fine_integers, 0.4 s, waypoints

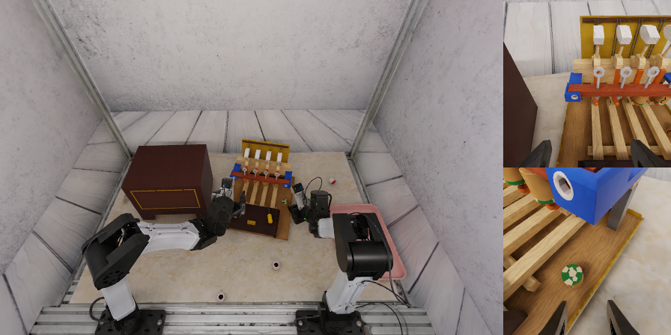R 406 -240 48, 72 35 -61, 44 -90 0, 38. L 393 3 159, 94 -20 -28, -20 -98 1, 72. Camera -129 -73 881, 67 1 -74, 0 -100 -1
40579,-23959,4772,-25841,-5920,-12785,3798,39272,314,15870,23989,-2366,17993,7203

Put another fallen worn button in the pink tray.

40751,-22811,5638,-25180,-6304,-13145,3814,39271,319,15875,23999,-2349,18012,7246
